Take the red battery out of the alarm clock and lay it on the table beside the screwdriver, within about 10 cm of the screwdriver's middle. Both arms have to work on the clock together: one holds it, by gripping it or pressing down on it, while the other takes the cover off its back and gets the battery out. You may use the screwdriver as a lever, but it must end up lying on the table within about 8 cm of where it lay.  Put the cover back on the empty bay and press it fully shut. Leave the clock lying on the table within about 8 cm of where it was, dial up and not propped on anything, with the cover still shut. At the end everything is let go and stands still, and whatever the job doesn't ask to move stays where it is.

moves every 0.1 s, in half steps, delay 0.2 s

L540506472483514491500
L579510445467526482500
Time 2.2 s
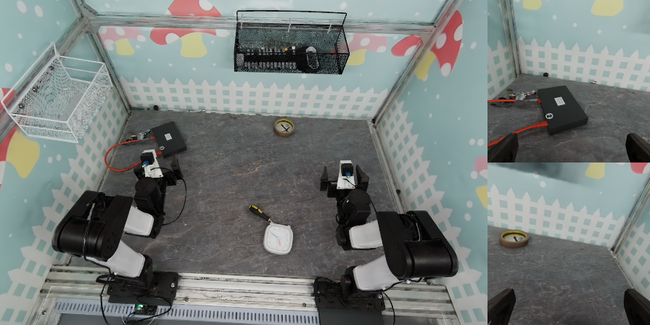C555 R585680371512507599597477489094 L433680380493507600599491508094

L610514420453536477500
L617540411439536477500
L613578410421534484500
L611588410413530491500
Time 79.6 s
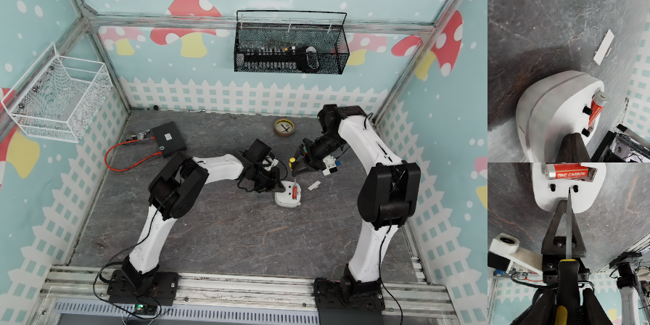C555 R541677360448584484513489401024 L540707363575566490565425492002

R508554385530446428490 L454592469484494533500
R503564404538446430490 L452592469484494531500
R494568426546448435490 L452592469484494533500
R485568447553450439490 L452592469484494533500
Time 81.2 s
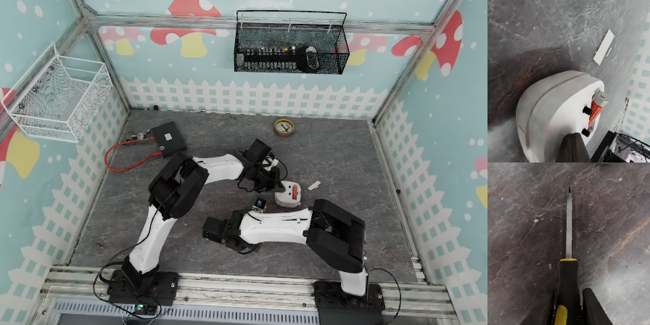C555 R511712328524586545589499455023 L540707363575566490565425492002

R515522525518498493490 L452592469484494533500
R513514521516500493490 L454592469484494533500
R515512517512500493490 L454592469484494531500
R515512515512500491490 L452592469484494533500
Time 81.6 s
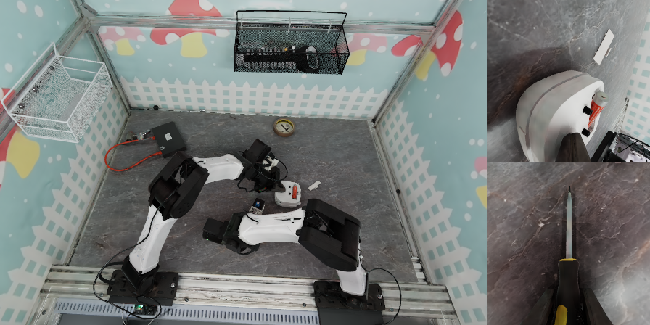C555 R511714330523585548590500456023 L540707363575566490565425492002

R517510515512500491490 L452592469484494533500
R517510513510500491490 L454592469484494533500
R517508511508500494490 L452592469484494533500
R512506507506500496490 L452592471484494531500
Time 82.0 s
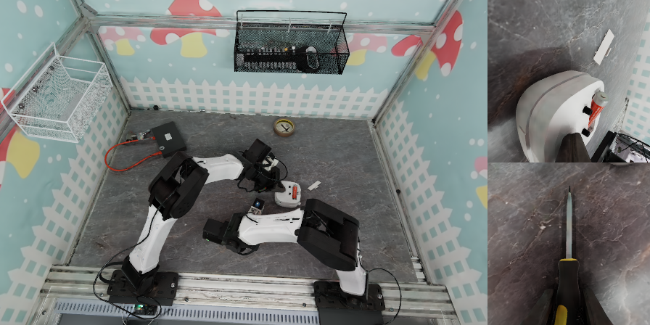C555 R511715331524583550590501456023 L540707363575566490565425492002

R508502506 L452592469484494533500
R502500502 L454592469484494533500
L454592469484494531500
L452592469484494533500
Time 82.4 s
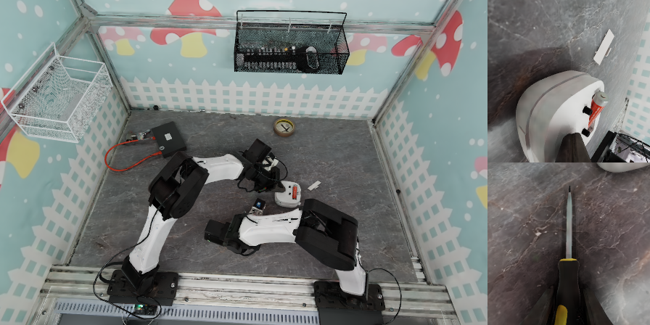C555 R512716331525582552590500456023 L540707363575566490565425492002

L454592469484494533500
R500500500500498500520 L452592471484494531500
R500500500500498500520 L452592469484494533500
R500500500500500500517 L452592469484494533500
L452592471484494533500
R496496500 L452592469484494533500
R496496500 L454592469484494531500
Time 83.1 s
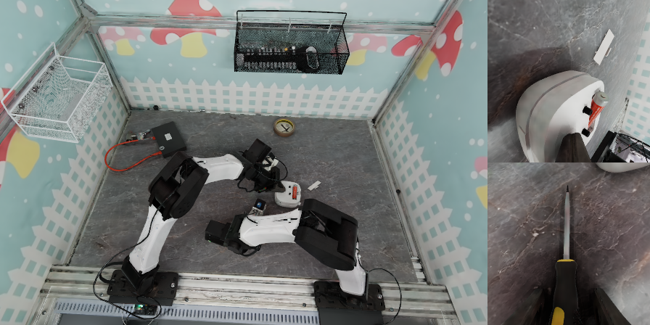C555 R513716332526581552590500456042 L540707363575566490565425492002

R496464500 L452592469484494533500
R496434498 L454592469484494533500
R504408496498500502500 L454592469484494531500
R513388489 L452592469484494533500
R547392473492498500500 L452592469484494533500
R576408458486498495500 L454592469484494533500
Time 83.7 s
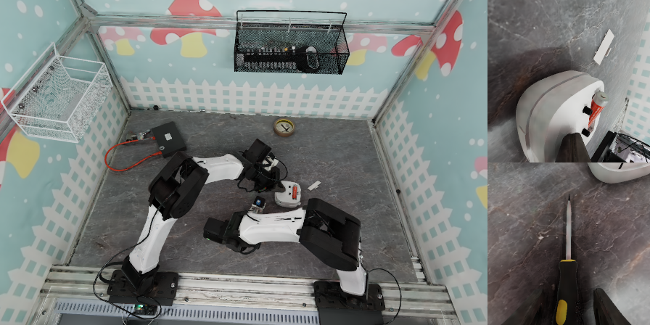C555 R513708332526581552590500456042 L540707363575566490565425492002

R609430452473496491478 L454592469484494531500
R631448451461494488478 L454592469484494531500
R637462480449492491488 L452592469484494533500
R626472505442486495500 L452592469484494533500
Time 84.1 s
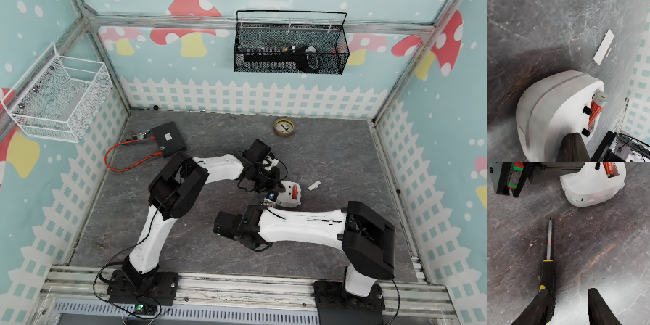C555 R526696328526584547590496457021 L540707363575566490565425492002

R602488540438478503500 L454592469484494533500
R579502560436470510500 L454592469484494531500
R545512582443462519500 L452592469484494533500
R516512601452458531500 L454592469484494533500
